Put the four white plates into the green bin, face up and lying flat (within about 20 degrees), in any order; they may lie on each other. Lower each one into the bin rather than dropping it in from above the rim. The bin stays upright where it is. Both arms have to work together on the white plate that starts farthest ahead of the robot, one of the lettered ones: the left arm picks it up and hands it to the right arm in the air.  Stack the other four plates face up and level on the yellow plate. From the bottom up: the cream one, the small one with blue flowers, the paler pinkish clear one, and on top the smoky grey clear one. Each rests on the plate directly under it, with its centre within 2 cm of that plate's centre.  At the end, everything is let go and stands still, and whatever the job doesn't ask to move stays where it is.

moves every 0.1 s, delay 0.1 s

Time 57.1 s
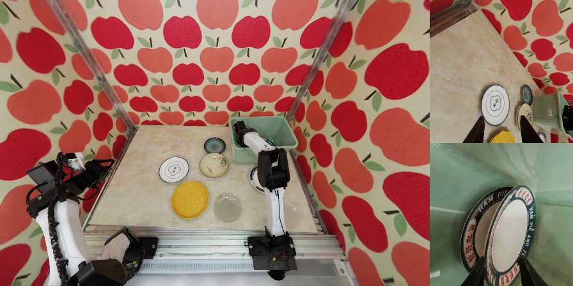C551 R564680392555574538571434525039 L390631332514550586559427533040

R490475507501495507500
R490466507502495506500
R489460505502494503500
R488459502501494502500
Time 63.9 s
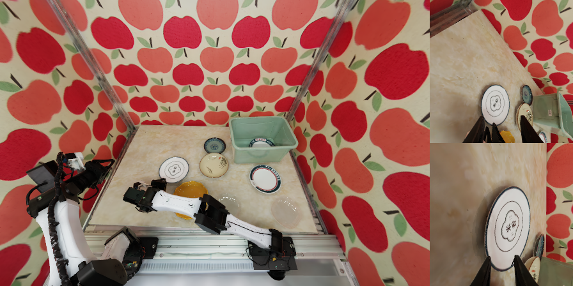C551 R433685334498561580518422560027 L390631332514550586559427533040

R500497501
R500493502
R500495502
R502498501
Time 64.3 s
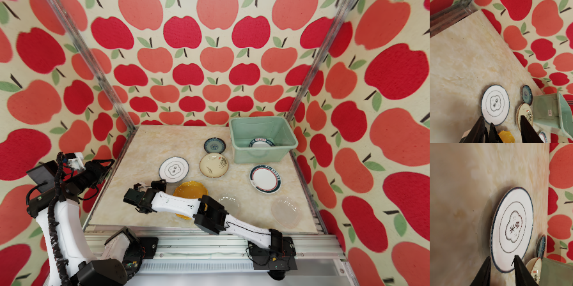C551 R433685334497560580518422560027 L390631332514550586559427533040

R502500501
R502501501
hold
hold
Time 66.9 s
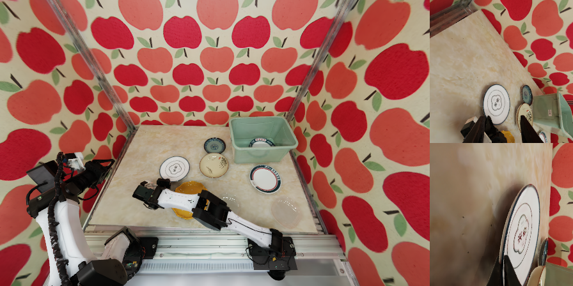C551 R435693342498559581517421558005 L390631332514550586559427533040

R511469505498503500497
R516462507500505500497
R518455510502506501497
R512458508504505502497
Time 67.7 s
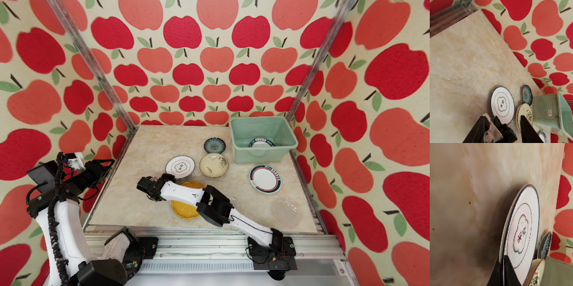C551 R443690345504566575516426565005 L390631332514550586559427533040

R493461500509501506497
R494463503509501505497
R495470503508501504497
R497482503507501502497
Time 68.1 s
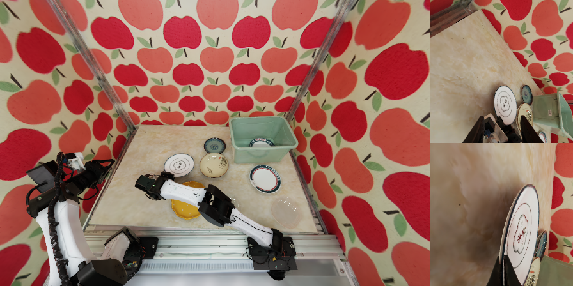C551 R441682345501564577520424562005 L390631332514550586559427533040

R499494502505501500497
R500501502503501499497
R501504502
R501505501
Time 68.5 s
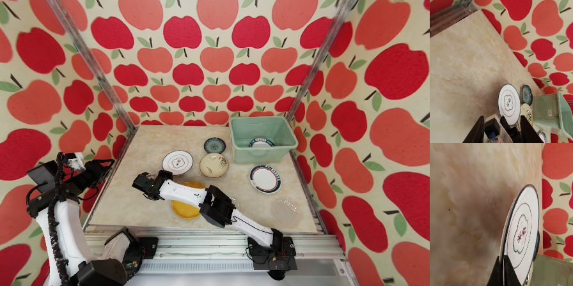C551 R441679345501560580521422559005 L390631332514550586559427533040

R500506501
R500506500
R500507500
R501507500
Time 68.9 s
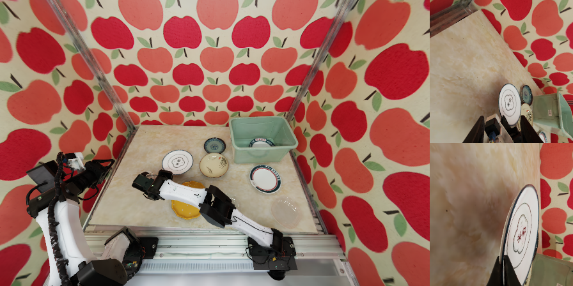C551 R441679346501560580522422558005 L390631332514550586559427533040

R501507500
R501507500
R501507500
R501507500
R504503502499501498497
R507499505499501497497
R514493510499503497497
R518485514499504497497
R526476521500506497497
R531467525500507498497
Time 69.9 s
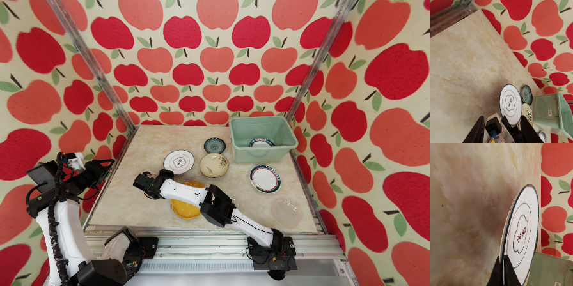C551 R444678348505561579521422558005 L390631332514550586559427533040

R534462525501507498497
R535453523501507499497
R534444521502507500497
R534440520503507501497
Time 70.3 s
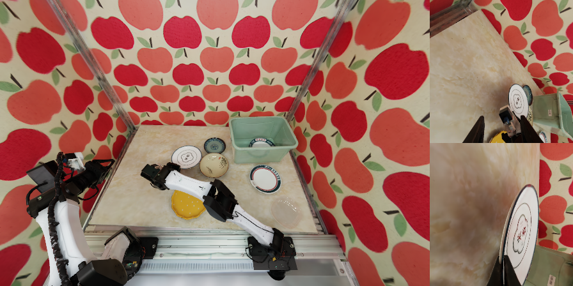C551 R454675356514562578522422558005 L390631332514550586559427533040

R537441519503507501497
R540445518502507499497
R541449517502507499497
R541450517502507499497
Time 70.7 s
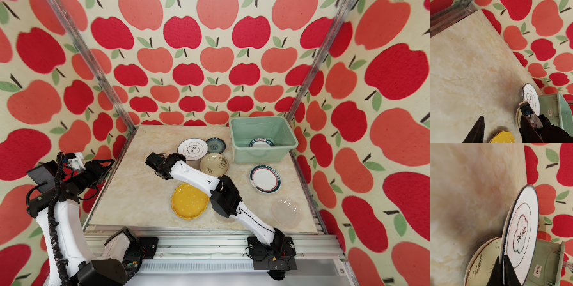C551 R463664362519560577526421555005 L390631332514550586559427533040

R545451515502507498497
R546449515502507499497
R548449514502507499497
R548450513502507500497
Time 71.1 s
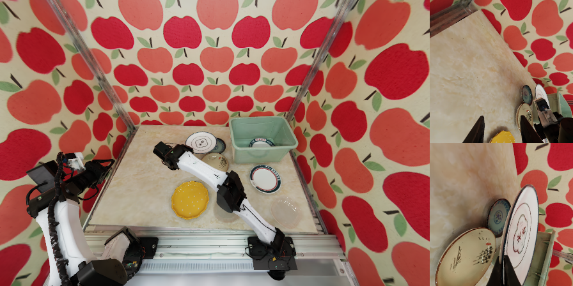C551 R474656368527560575528420554005 L390631332514550586559427533040

R544454511502507500497
R544457510502507500497
R544460509501507500497
R547462508501507499497
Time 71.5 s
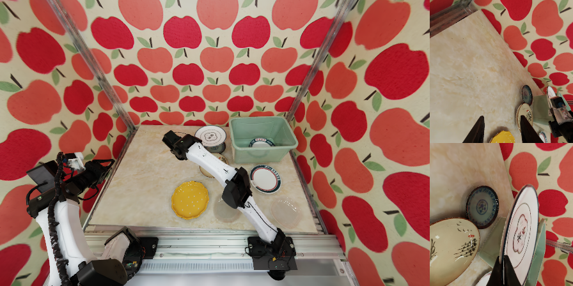C551 R486648373533560573532420551005 L390631332514550586559427533040

R549463508501508500497
R551465507500508501497
R551468506500508501497
R551473505499509501497
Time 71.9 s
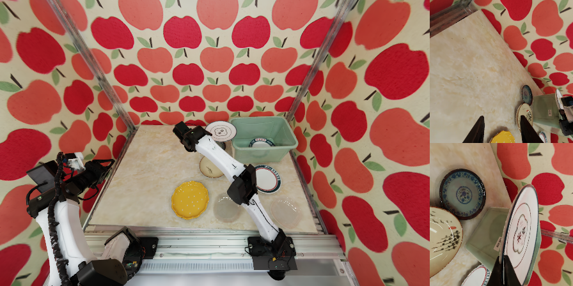C551 R500642378540560570537420547005 L390631332514550586559427533040

R550479503498509501497
R548484502496508501497
R549486502496508502497
R549488501496508503497
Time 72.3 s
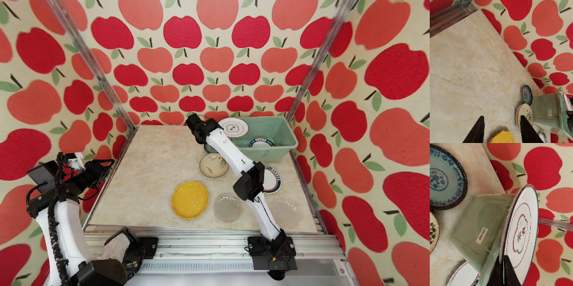C551 R515639382547560564541420544005 L390631332514550586559427533040

R548489500496508504497
R547492499496508504497
R545494499495508505497
R536496498496506504497
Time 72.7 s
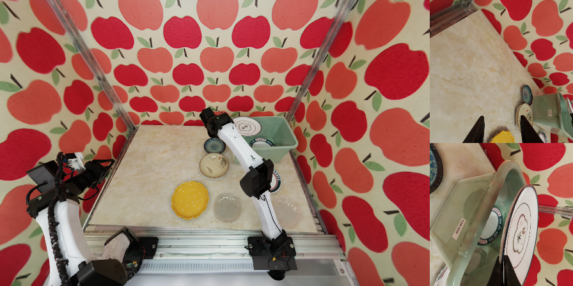C551 R530638384554562557547422541005 L390631332514550586559427533040

R535496499496506505497
R535497499496506505497
R539500501496507506497
R542503503496508506497
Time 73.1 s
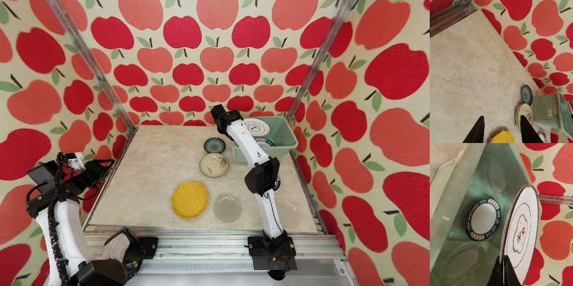C551 R544640387558565549553424538005 L390631332514550586559427533040

R540509504496509507497
R536516505495508507497
R528526507495508508497
R523536509495508508497
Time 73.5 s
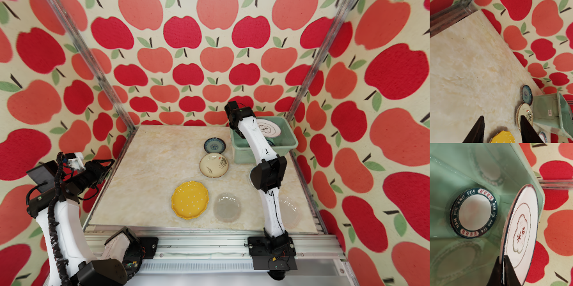C551 R556641388560568542559427534005 L390631332514550586559427533040

R517546511496507509497
R513551510497507509497
R508551508499506509497
R504545509501506509497
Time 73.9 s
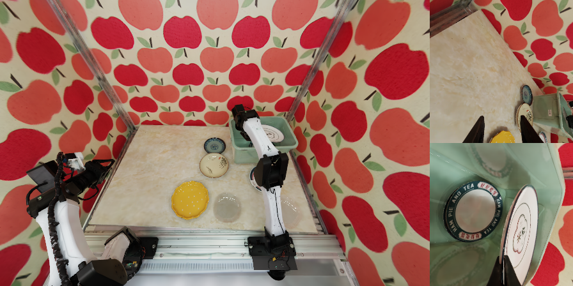C551 R563654390560572534564431533005 L390631332514550586559427533040

R500541508504505509497
R498537507505504508497
R498528505504503507497
R498519504506502507497
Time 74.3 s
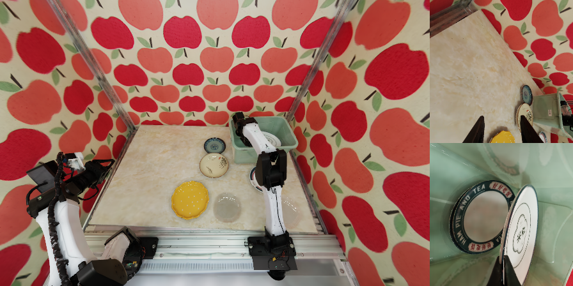C551 R563668391559574532567433532005 L390631332514550586559427533040

R499512505508502507497
R499514502506502506497
R499507502507502506497
R499499504508501506497
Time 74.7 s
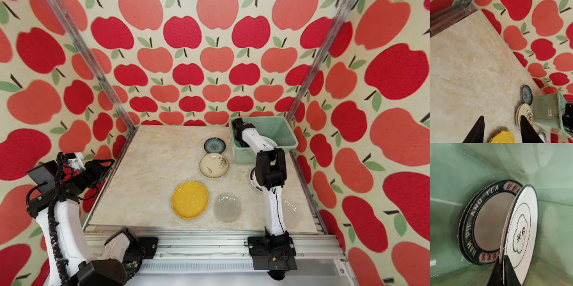C551 R563676391559574533568433529005 L390631332514550586559427533040

R499497503507501505497
R499495502507501505497
R499492502506501505497
R499493501506501505497
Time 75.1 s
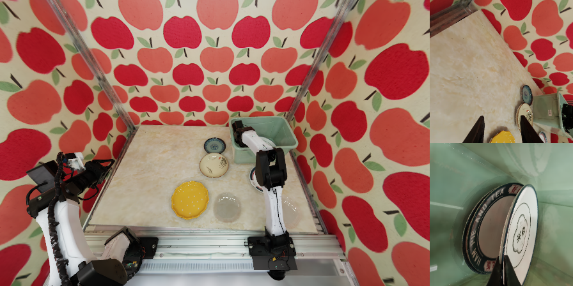C551 R563680392558573535569433528005 L390631332514550586559427533040

R499494501506501504497
R500493500505501504497
R500492500504501504497
R499492500503501504497
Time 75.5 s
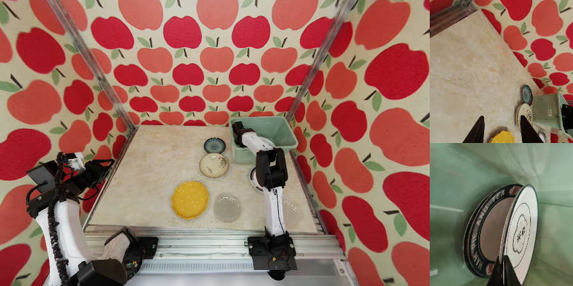C551 R563681392558573537569432526005 L390631332514550586559427533040

R500492499503501504497
R500492498502501504497
R500492498502501504497
R500492498502500504497
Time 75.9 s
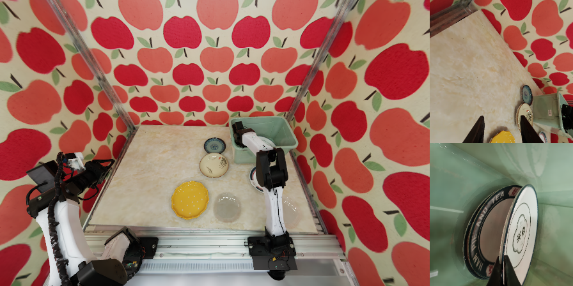C551 R563680392557573537570432525005 L390631332514550586559427533040

R500493498501500503497
R499495499
hold
hold
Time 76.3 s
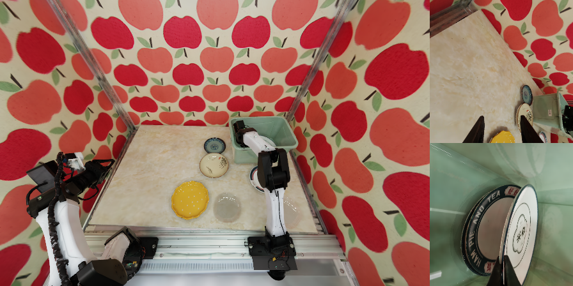C551 R563678392556574538571434523005 L390631332514550586559427533040

hold
hold
hold
hold
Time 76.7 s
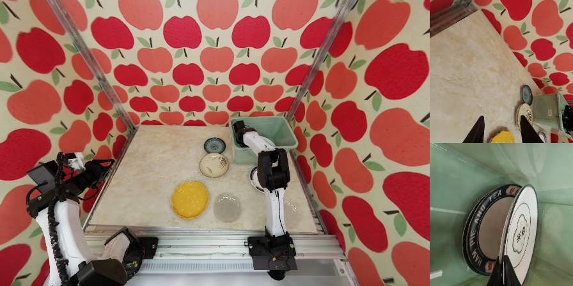C551 R563679391555574538572434524005 L390631332514550586559427533040

hold
hold
hold
hold
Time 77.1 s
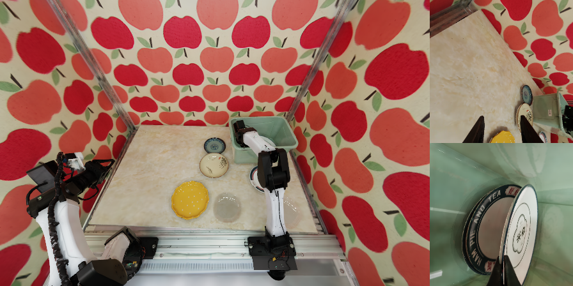C551 R563678392555574538572434524005 L390631332514550586559427533040

R500502500500500500536
R500503500500500499536
R500502500500500499524
R500503500
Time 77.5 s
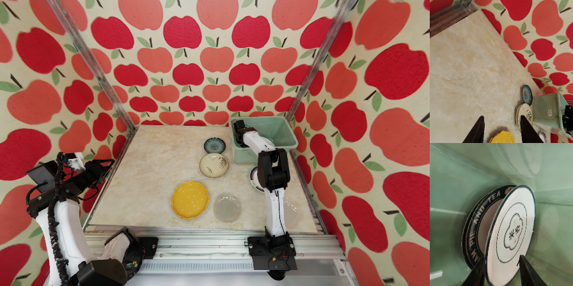C551 R563678392555574538572434524039 L390631332514550586559427533040

R501502500
R501502500
R501503500
R501503500
R501503499
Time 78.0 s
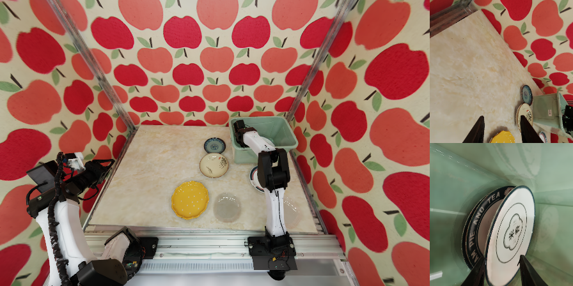C551 R563678392555574539572434523039 L390631332514550586559427533040

R501503499
R501503499
R501504498
R501504498
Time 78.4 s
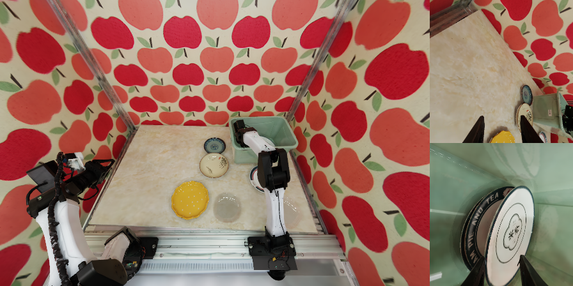C551 R563678392556573539571434523039 L390631332514550586559427533040

R500504498
R500503498
R500503499
R501503499
R498502499499499502500
R496501500499499503500
R493495502500498505500
R490489503500497507500
R490479504502497507500
R490469506503497507500
R492457506506498506500
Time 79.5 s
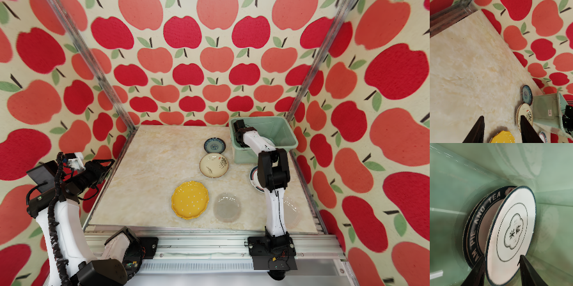C551 R562676392554575539572435524039 L390631332514550586559427533040

R493447505507498505500
R494442499507498503487
R495437495508499502487
R495436488508499501493
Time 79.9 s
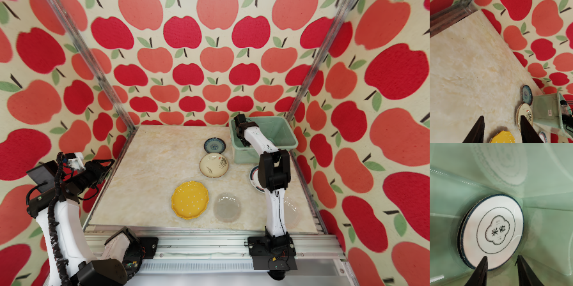C551 R562665394554573543573435520027 L390631332514550586559427533040

R495437482507500500500
R493443474506500499500
R492447469506500499500
R492454462505501499500
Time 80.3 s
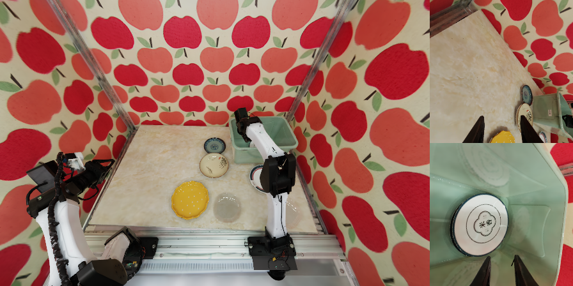C551 R560650390555569547571432516027 L391631332514550586559427533040

R493462457504501499500
R493472454502501499500
R492478453502501499500
R491484453
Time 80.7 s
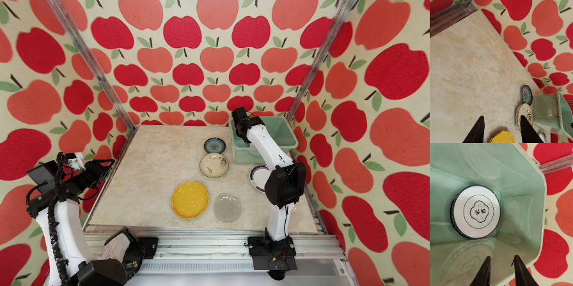C551 R558641377557565549569429515027 L391631332514550586559427533040

R491488452502501500500
R491495452
R492500453502502500500
R492508456501502500500
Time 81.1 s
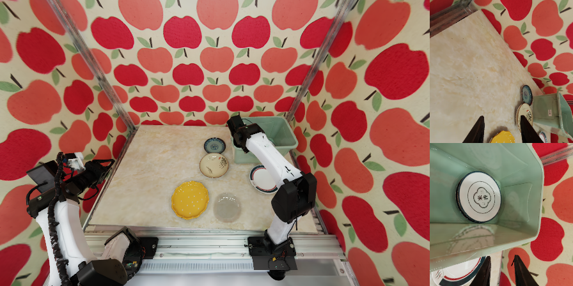C551 R554641361559564550567427515027 L391631332514550586559427533040

R493514458501502499500
R494521462
R494525465501502500500
R495527469501503500500
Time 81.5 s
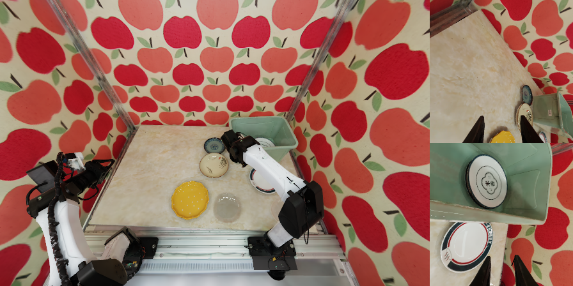C551 R551648350560563549564425517027 L391631332514550586559427533040

R494529473502503500500
R495531477502503500500
R496533479502503501500
R497534484502504501500
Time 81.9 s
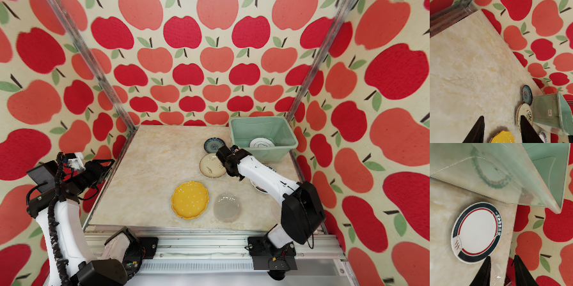C551 R550660342563562548562423518027 L391631332514550586559427533040

R498536487502504501500
R498537492501505500500
R499537494500505499500
R499532497500504499500
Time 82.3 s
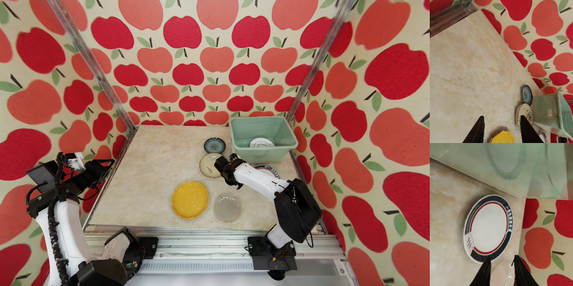C551 R549673339565561545561422516027 L391631332514550586559427533040

R500525497500503499500
R500520498
R500517498499502499500
R500514497
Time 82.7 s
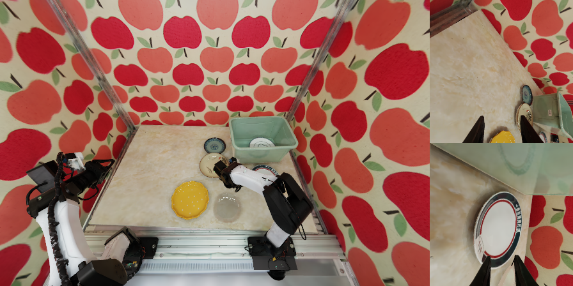C551 R549678339566560545561422514027 L391631332514550586559427533040

R500512497
R501511496
R502512495498502499500
R502511495497502498500
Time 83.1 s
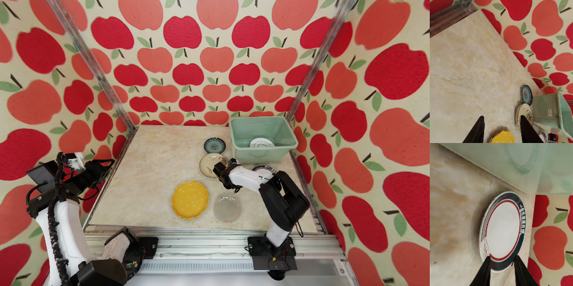C551 R549681339566560544562422513027 L391631332514550586559427533040

R502511495497501498500
R502510495497501498500
R502507495
R502506496
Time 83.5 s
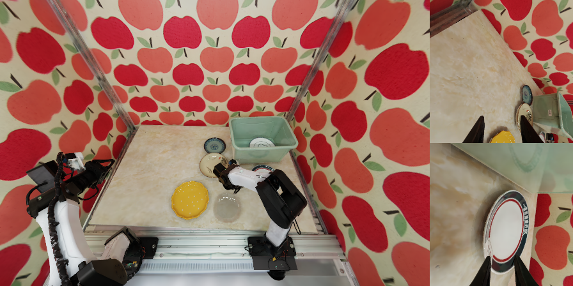C551 R549683339567560544561422513027 L391631332514550586559427533040

R502504495
R502504495497501499500
R502504495497501498500
R502504495497501498500
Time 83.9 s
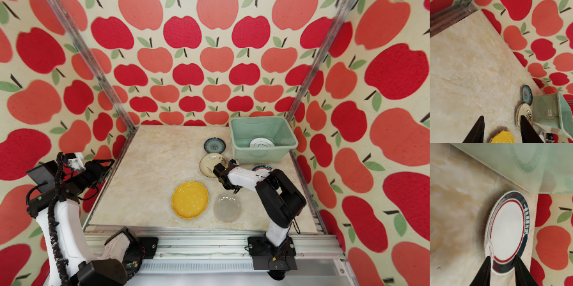C551 R549684339567560544562422513027 L391631332514550586559427533040

R502503495497500499500
R502501496
R501500496
R501499497
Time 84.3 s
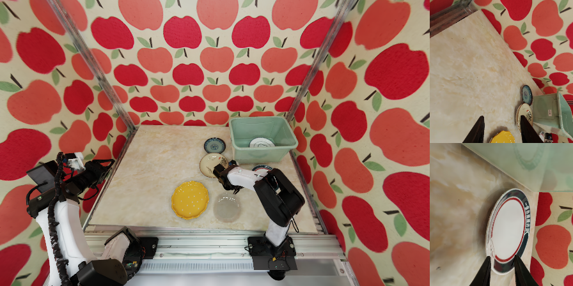C551 R550684338568560542560422514027 L391631332514550586559427533040

R500499498
hold
hold
hold
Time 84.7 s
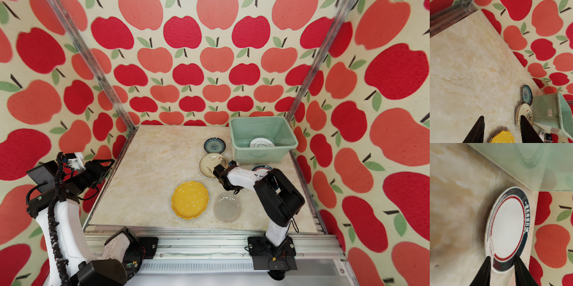C551 R550685338568560542560421514027 L391631332514550586559427533040

R500508500
R501517500
R503522502
R504524505
R506522507
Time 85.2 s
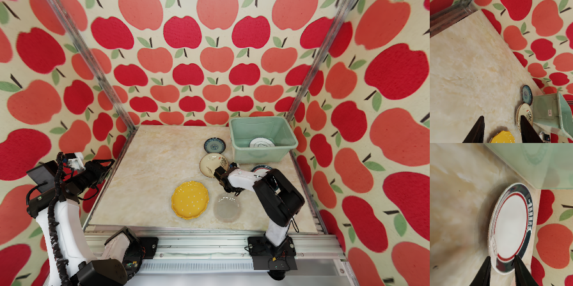C551 R551688337568560542560421515027 L391631332514550586559427533040

R508520508
R509515509
R508513509
R507510508
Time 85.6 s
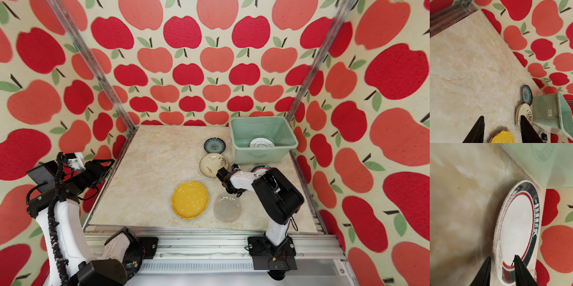C551 R554692337568560542560422515027 L391631332514550586559427533040

R506508507
R504506507
R502505506
R501504505501500501473
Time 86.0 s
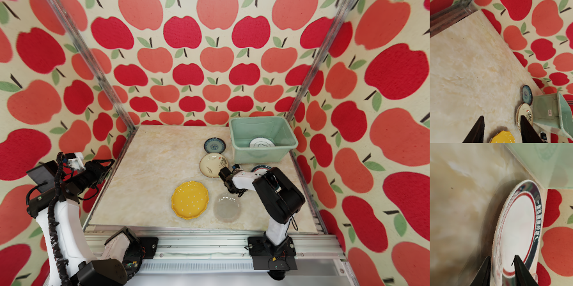C551 R555693338568560542560422515027 L391631332514550586559427533040

R501504504501501500474
R501503504501501500491
R501503504
R501503504
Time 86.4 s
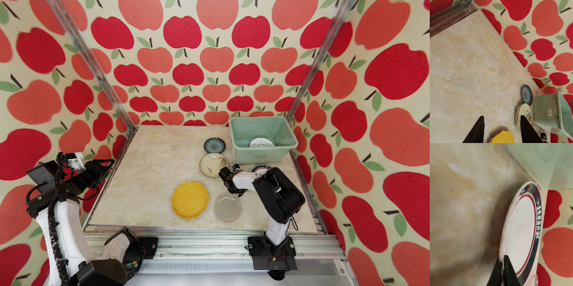C551 R556693338568560543560422515005 L391631332514550586559427533040

R501503503
R499492502
R497481501
R500470499
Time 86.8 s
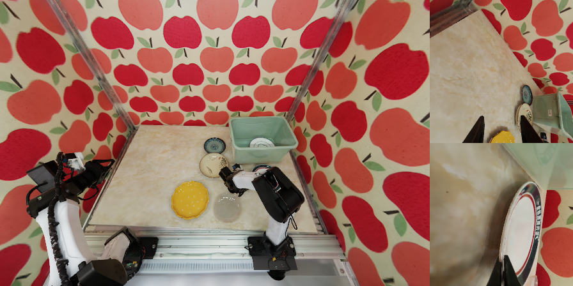C551 R556693339568560542559421515005 L391631332514550586559427533040

R504459496
R508453494501501499497
R511453493
R509466495500501496497
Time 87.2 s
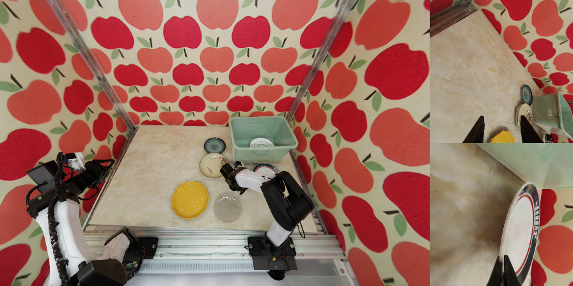C551 R557684338567562542562423514005 L391631332514550586559427533040

R508477495499500496497
R505484497499500496497
R503485499
R502485500
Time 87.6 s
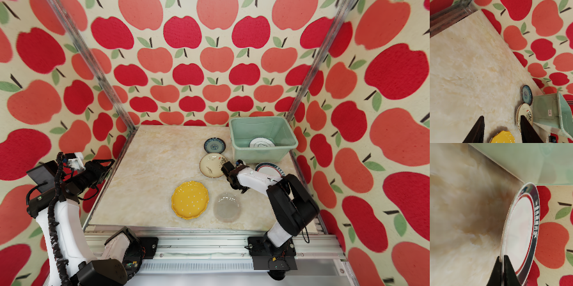C551 R558682337568562539561422516005 L391631332514550586559427533040

R502486501502499498497
R502487501503499499497
R501489502503499499497
R501493502
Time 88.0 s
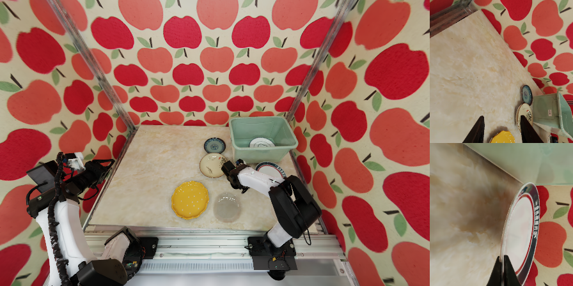C551 R558679337567562541562423514005 L391631332514550586559427533040

R501497502
R501498501
R501499501
hold
